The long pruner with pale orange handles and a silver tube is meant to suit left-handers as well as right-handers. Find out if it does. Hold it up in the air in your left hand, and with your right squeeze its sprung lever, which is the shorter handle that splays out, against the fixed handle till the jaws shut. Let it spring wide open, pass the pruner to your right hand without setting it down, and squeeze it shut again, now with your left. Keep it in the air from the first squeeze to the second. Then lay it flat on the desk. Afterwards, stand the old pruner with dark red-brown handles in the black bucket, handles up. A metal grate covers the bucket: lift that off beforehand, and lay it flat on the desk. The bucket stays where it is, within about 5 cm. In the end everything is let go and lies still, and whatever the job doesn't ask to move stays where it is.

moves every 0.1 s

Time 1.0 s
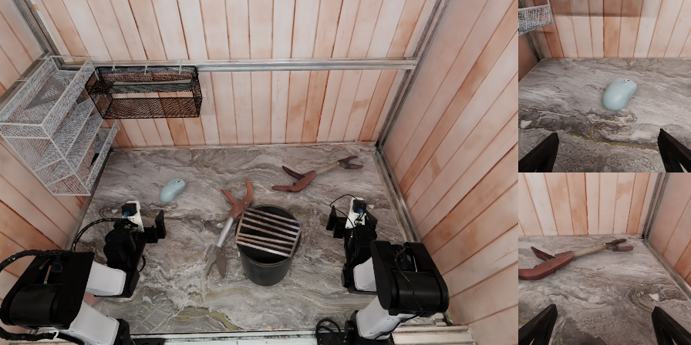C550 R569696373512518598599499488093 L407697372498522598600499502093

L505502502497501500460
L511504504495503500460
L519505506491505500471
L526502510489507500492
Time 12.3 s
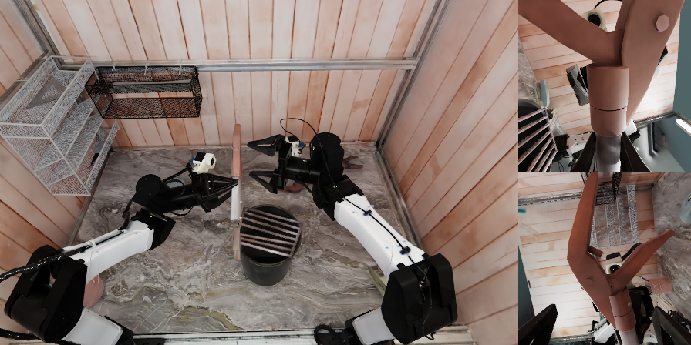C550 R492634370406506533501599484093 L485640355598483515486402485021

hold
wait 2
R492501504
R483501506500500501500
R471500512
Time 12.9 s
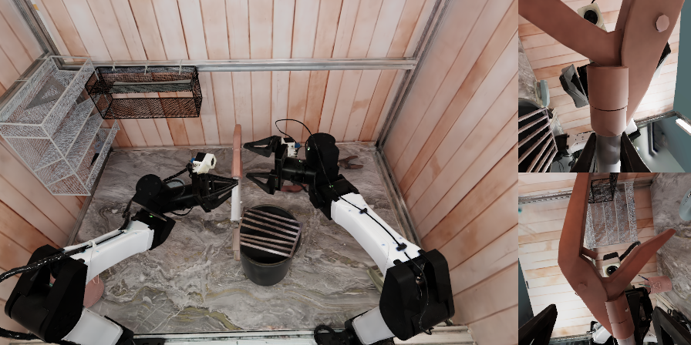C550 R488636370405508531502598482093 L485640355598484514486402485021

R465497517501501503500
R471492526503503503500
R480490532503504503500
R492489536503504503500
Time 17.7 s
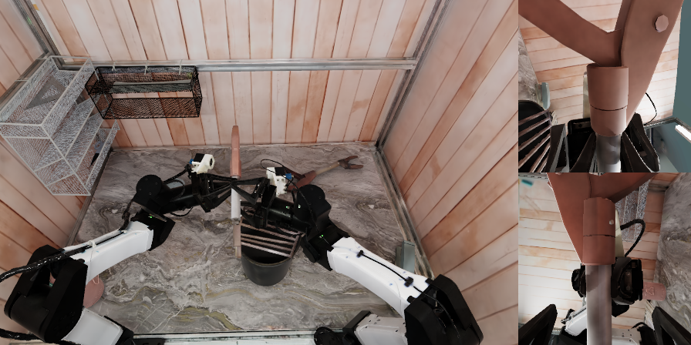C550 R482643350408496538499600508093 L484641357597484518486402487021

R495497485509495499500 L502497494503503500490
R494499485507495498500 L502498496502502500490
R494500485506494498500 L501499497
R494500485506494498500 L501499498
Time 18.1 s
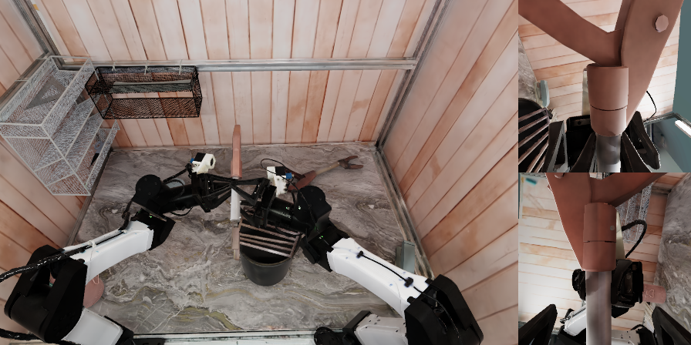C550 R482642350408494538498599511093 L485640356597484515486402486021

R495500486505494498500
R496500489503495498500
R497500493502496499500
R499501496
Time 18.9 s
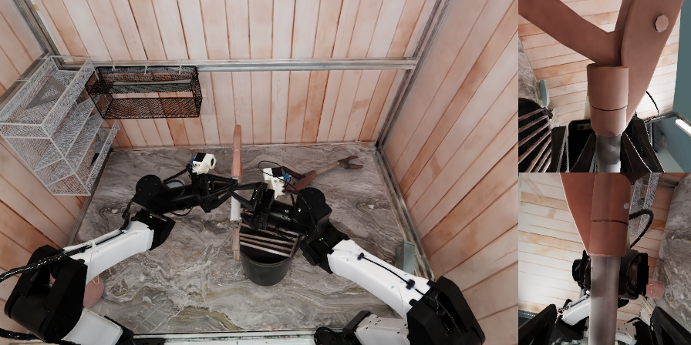C550 R481642346406494533499599516093 L485640355598484515486402485021

R500502502
R500502501
R500502501
R500501501
R500501501
R500502501
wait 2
R500501501499501500460
R500501501499500500460
R500501501499500500460
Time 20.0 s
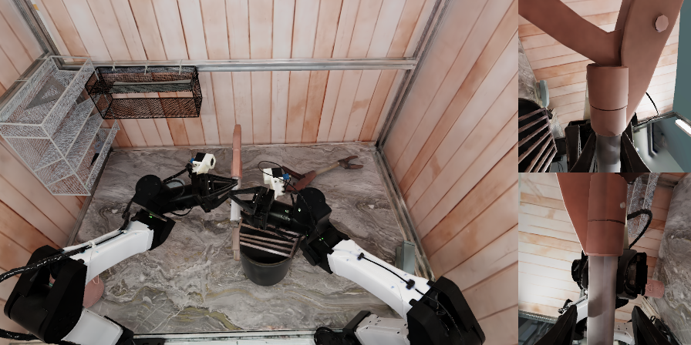C550 R481642346406494533499599515054 L485640355597483515486402485021

R500501501500500500460
R500501501500500500460
R500501501500500500475
R500502501499500499480
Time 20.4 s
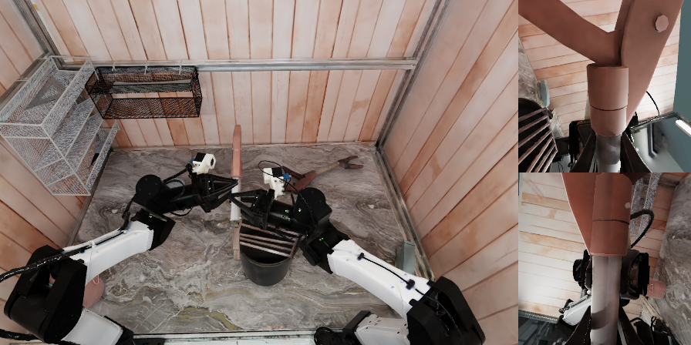C550 R481642346406493533499599516022 L485640355598484515486402485021

R500502501499500499480
R500502501499500499480
R500502501 L500500501500500500540
R500502501 L500500501500500500540
L501500501500500500540
R501492499504501502490 L501505502498501501534
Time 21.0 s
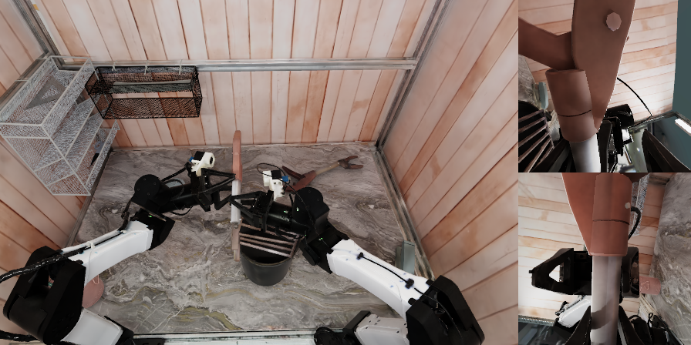C550 R480645347406499533502599510022 L485638355597482515485403483071

R501490499504501503490 L502504507496499502528
R501486499506501504490 L503505512492498504513
R501483499507500504490 L505505520487496506500
R501484499506500504490 L506504526484493508500
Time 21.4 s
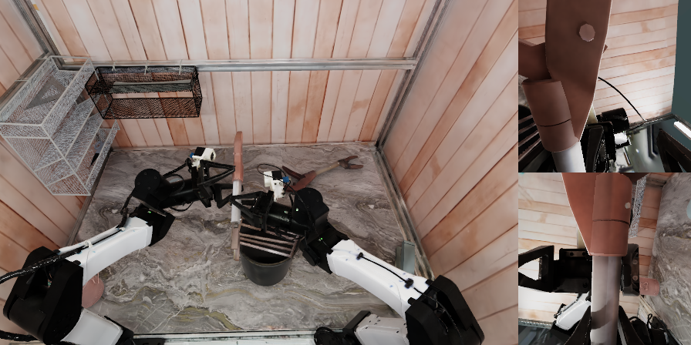C550 R481645348406498535502599511022 L486635357597484516486402486091

R500486497505499503490 L506505532481491509500
R498490495504498502490 L505508537480488510500
R497494492502496501490 L504510542479486510500
R496498491501495499490 L503511547479483511500
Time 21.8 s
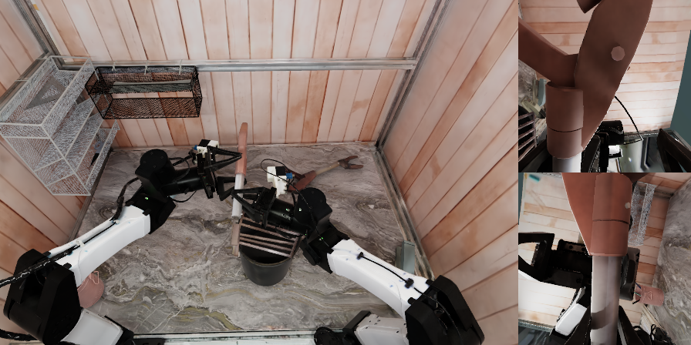C550 R482642349408492538499599516022 L488631362598494521494400500092

R495502490499494498490 L501513555481483510500
R496505493497496498490 L501517556482485509500
R497508496496497497490 L499520555487489507500
R498510498496499497490 L496521553490492506500
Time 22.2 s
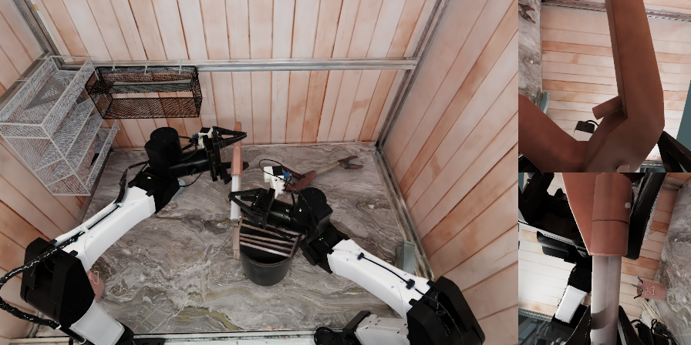C550 R481640346406492533498598518022 L490629375595502532498401511092

R500508501496500498490 L495520547492495504500
R500505500497500499490 L494515546495495503500
R500503499 L492511543498495502500
L491508540499496501500
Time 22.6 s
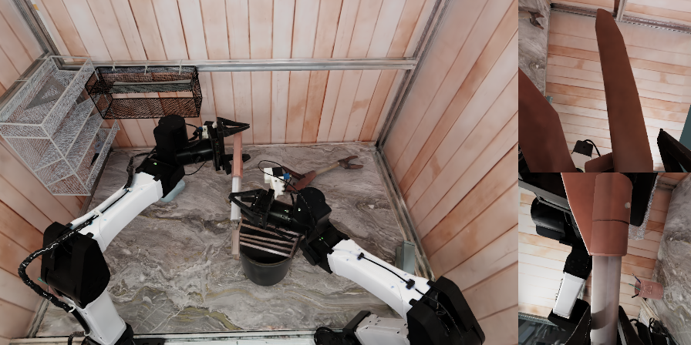C550 R481642347406494534500599516022 L491632385595507532501401517092

L491509531499496501500
L492510522499496501500
L493511515499497501500
R501501502 L494510513
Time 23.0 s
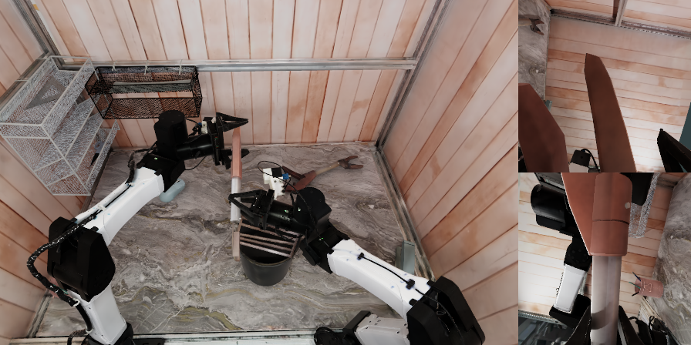C550 R481642346406495533500599516022 L490631389594506533501401517092

R501501502 L494510513499497501460
R501501502 L494510513499497501460
R501503503 L495508512500498501460
R501505504 L496503508499498500460
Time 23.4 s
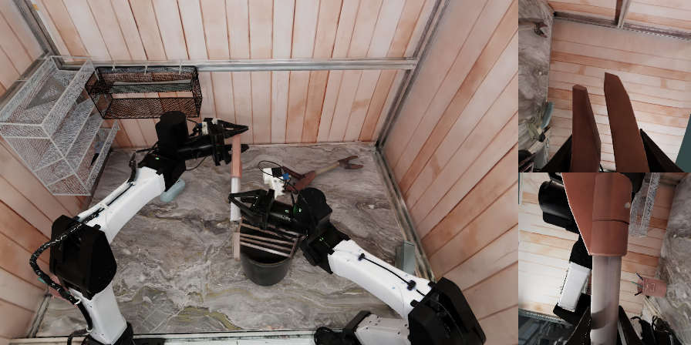C550 R481641346406493533498599515022 L490634390594508533502401517055

R501505504 L496502507499498500460
R500504503 L495502506499498500460
R500504503 L495501506499498500460
R500504503 L495502506
R500504503 L495501506
R500504503 L495501506
R500504503 L495501506
R500504503 L495501505
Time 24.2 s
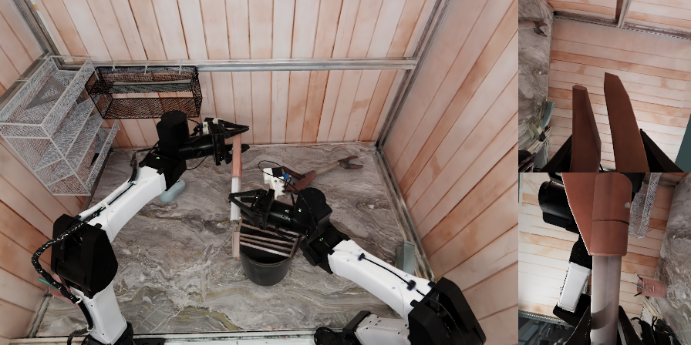C550 R481641346406493533498599515022 L490634391594508533502401517055

R500504503 L494501505
R500504503 L494501505
R500504503 L495501505
R500504503 L495501505499498500538
R500504503 L495501504499498500538
R500504503 L495501504499498500532
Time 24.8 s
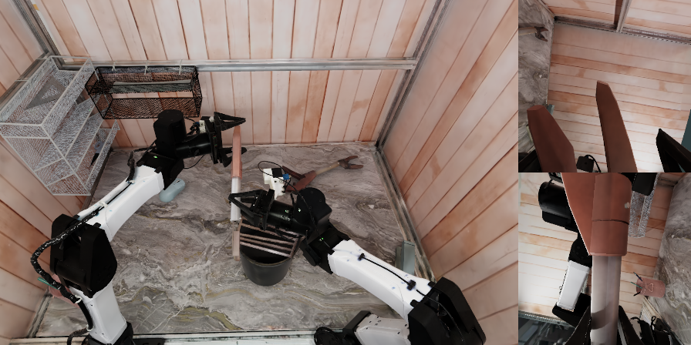C550 R481642346406494533499599515022 L488633393593507536501401517091

R500502502 L502503498
R501501503 L506503486
R501501502 L506503477
R501500502 L505504468500501501500
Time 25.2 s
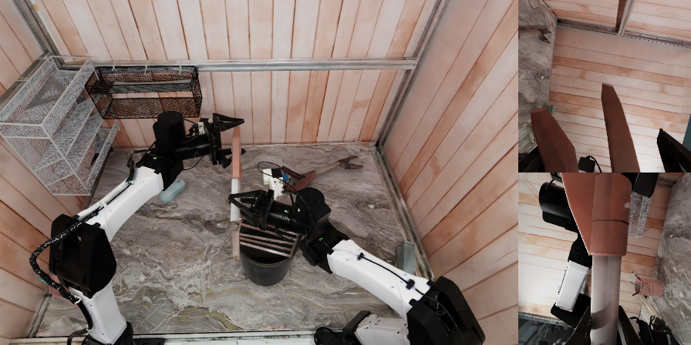C550 R480643346406495533500599514022 L487636392593509537502402519092

R501499501 L503498460
R501497501 L495488454504502500500
R501497501 L488482450505503499500
R506497503500502498490 L478480451506504498500
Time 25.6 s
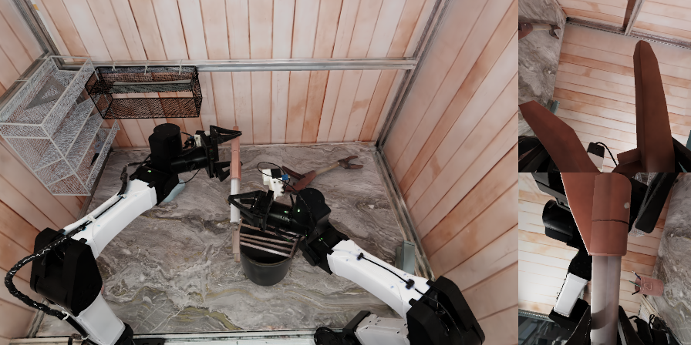C550 R480643346405495532500599515022 L485638384591512539503403522092

R511497505501504495490 L472482452506505499500
R520496508501507491490 L470486458507507500480
R529494509501510487490 L470488464509507502480
R537485505506510484490 L483499468510512506488
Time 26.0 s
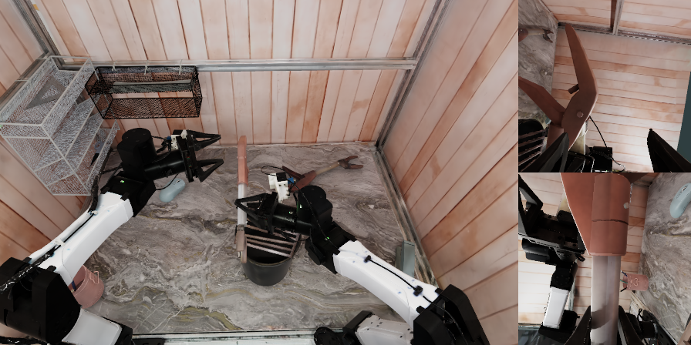C550 R484649347407507535510599507022 L474630376590507542501401514073

R541472499512509483490 L498516469509516510500
R546470495514507481490 L512529470511521515500
R547477492512506479490 L518531470515524517500
R550492492508506475490 L522530471520526518500
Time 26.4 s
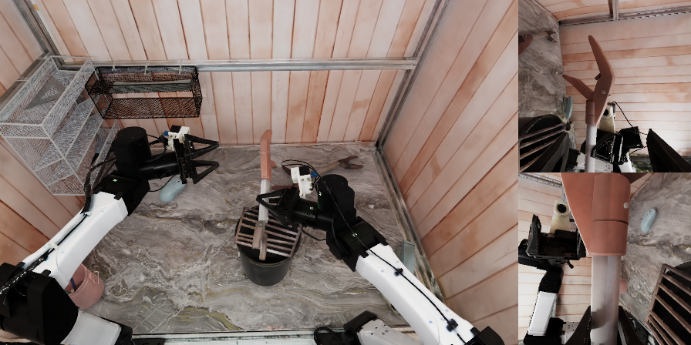C550 R500646347415526545532595507022 L472631372594511533514401493072

R551503492504506472490 L524530471523528518500
R557513494502506467490 L525533469523529517500
R562518496501506464490 L525533466523530516500
R567524498501503461490 L524533465523530515500
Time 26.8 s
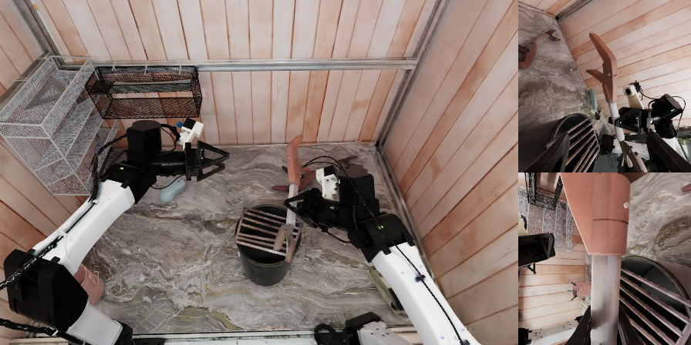C550 R516651347429549551556583498022 L477635370596519521526410466072

R569531500501501459490 L522532465522530514500
R569539498500497457490 L521532464522530513500
R569542494500494457490 L520532463522530512500
R563543495497494458490 L518532462521530511500
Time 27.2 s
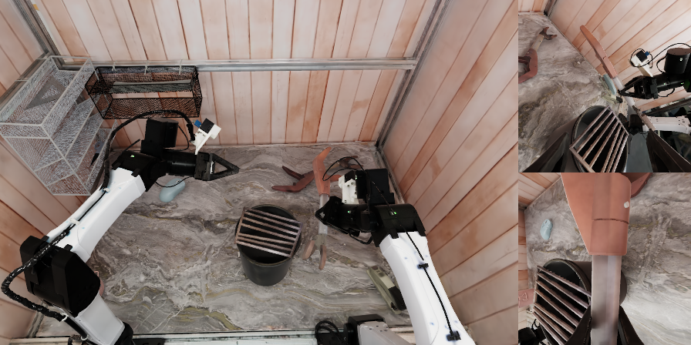C550 R538664347456576549583555489022 L482640367595530508528429435072

R558547499494495459490 L518531461521530511500
R546554506489500462490 L517530461522531511500
R538557511485506464490 L516531461523531512500
R527552516489510468490 L514531462523532512500
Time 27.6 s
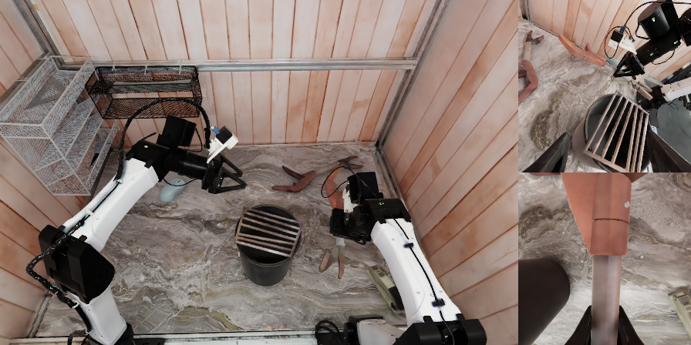C550 R553685347492594532598514484022 L488645362591542495514459410072

R519545521495512471490 L513532462522532513500
R515540521501512478490 L511532463521532513500
R513538520505511484490 L510532463519532513500
R511538516507509490490 L507529464515530512500
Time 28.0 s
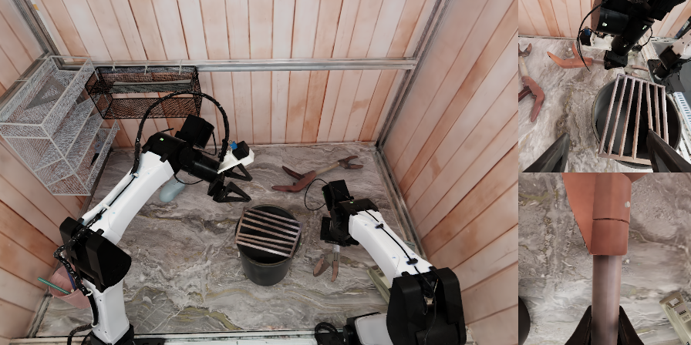C550 R556702348513596524597492478022 L492651359582556488492490401072

R508538514508506493490 L505527465511528511500
R505531514508504496490 L502523466506523509500
R503525516508503497490 L501520468501519507500
R502517517508502498490 L500516470496514505500
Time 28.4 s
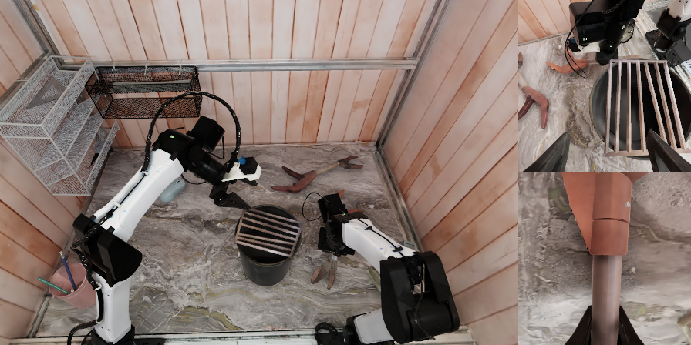C550 R557714348516596523596490475022 L493655357575564485476505403072

R502513516508502498490 L501512473493510504500
R502512512506502498490 L501511474490507503500
R503512510505502497490 L502510474489506503500
R503507508504501497490 L503509475488505502500
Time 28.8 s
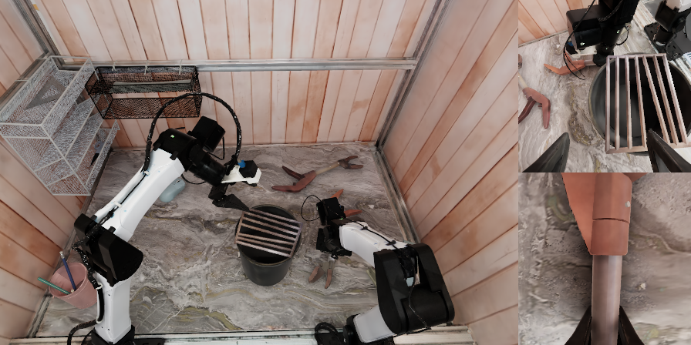C550 R557720351516594528596491474022 L492655356573566484472509404072

R503504505503501497490 L503509475488505502500
R503502502 L503508477488505502500
R503502501 L501507482490503501500
R503502500 L500505488492502500500
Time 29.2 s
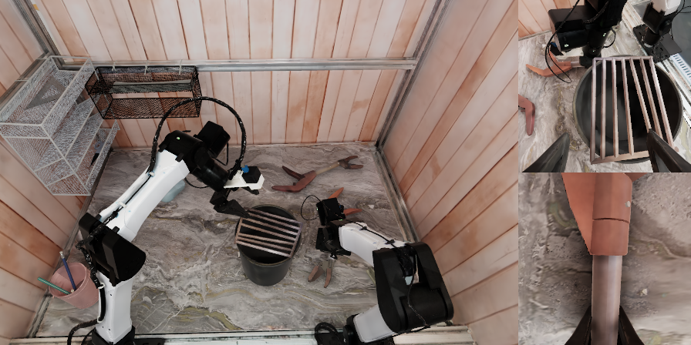C550 R557720352517594530596491473022 L494658351571566477468501405072

R503502499 L499501493495501500500
R503502499 L499498497
R503502498 L500498499
R503502498 L501498501
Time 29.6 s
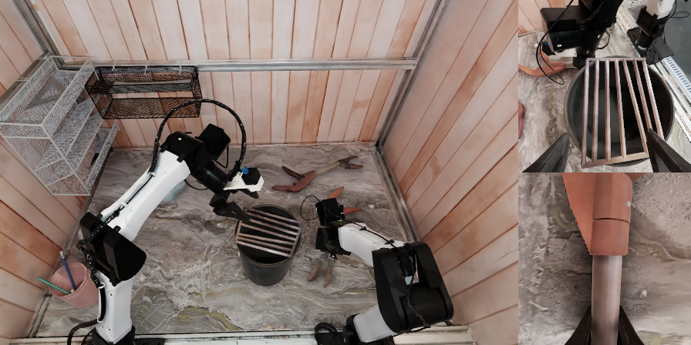C550 R557720352518593531596491473022 L493658349571565473467497406072

R502502498 L501497503
R502502497 L501497503
R502502497 L500498502
R502502497
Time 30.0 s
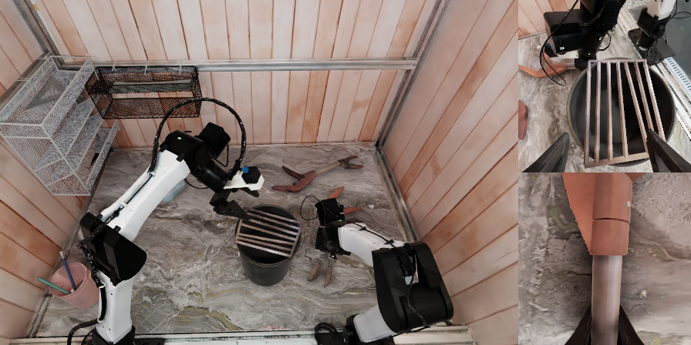C550 R557720352518593531596490473022 L494657350572565474467498406072

R502502497
R502502497
R502502497
R502502497
R502502497
R500501499499500500529 L506506499500499500500
R499499500500500500529 L512511497
R499499499500500500525 L519518495499497500500
R495501497498499503500 L524516494500496499500
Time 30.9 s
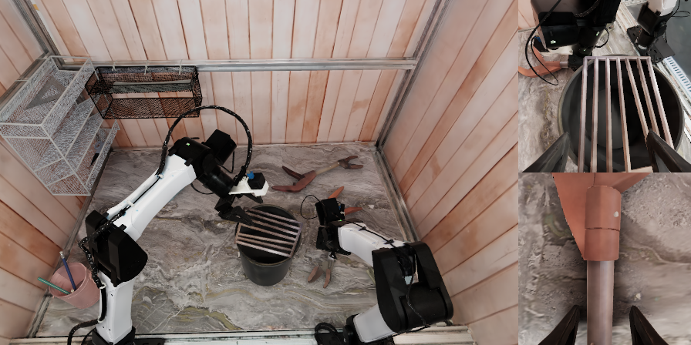C550 R558719353521592533595488471050 L496663349570565471467495406072

R495490496498499503500 L521510497502496498500
R495479496498498503500 L516503501504496497500
R495464497498497503500 L508498504506496497500
R494451501499496503500 L504499503505496498500
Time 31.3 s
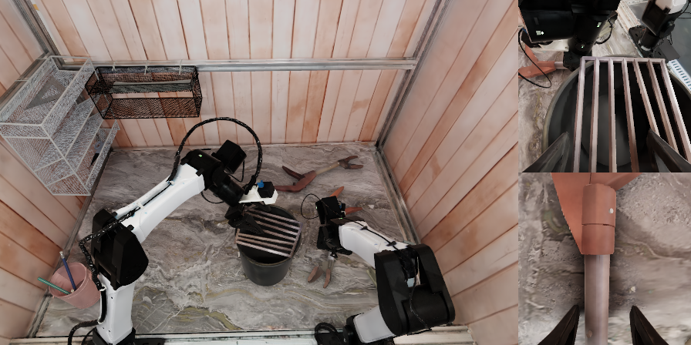C550 R559718352522593530595487471050 L502670347571564470468492406072

R495453509498491502510 L502500502505497498500
R497464510495486500510 L501500502505497498500
R500480514490478498506 L501500502505498499500
R502490519487472497500 L500501502505498499500
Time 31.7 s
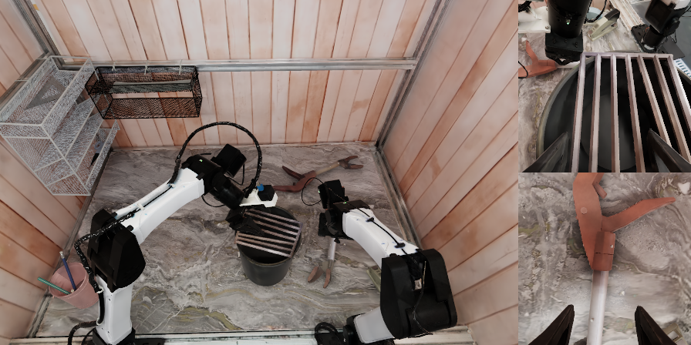C550 R559705358521592533597485479060 L502673347572564472469493405072

R500493528486464496500 L500500502504498500500
R497492533487458496500 L499500501503498501500
R491489537488454496500 L498499501502498501500
R488489537488453496500 L498499501502498501500
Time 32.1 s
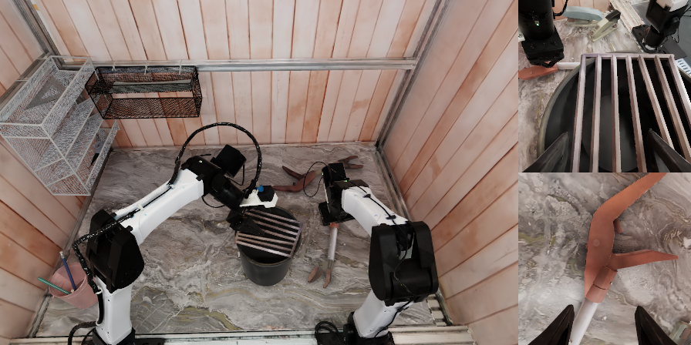C550 R561705371519594527595475518060 L502673347573563472468495405072

R484490535488452495500 L498499501502498502500
R482491532488452494500 L499499501502498502500
R479491529488452494500 L498499501502498502500
R478492528488452493500 L498499501
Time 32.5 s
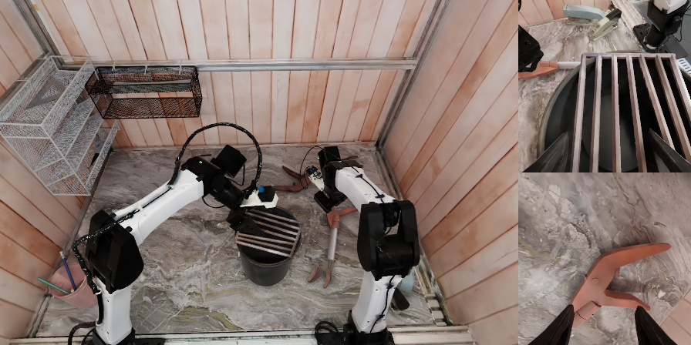C550 R559704385518595526577470556060 L502673347572564474469496405072

R476492527488452493500 L498499501
R474493526488452493500 L499499501
R476493526488452493500
R478494526488452493500
